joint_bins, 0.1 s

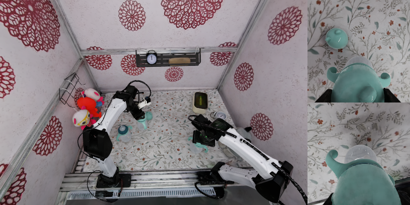R joints 35 65 62 -80 9 49, 165 -218 170, 20 -6 -98, -25 -97 1, 66. L joints -18 101 95 -66 16 38, 356 141 193, 20 -35 -91, -86 -51 0, 63. Camera -138 54 895, 64 0 -76, -3 -100 -2

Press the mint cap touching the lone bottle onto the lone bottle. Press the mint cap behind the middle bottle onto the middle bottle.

128 128 128 128 128 128 151 128 127 127 129 128 128 144
